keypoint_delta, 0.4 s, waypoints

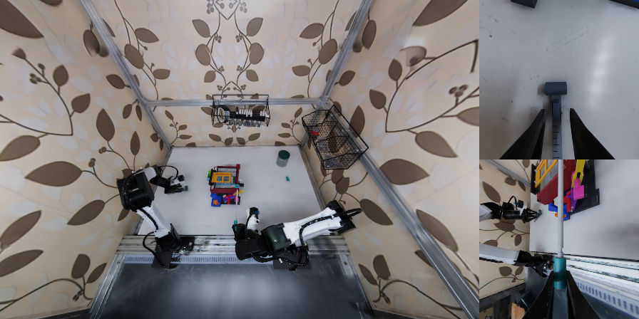R -32 709 180, -59 62 52, 71 71 -3, 16. L -424 862 465, 48 87 12, 25 -1 -97, 34. Camera 896, -2 77 64, 100 2 0

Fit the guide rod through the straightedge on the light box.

R500500500511511500489489501 L507510504501500498498499506
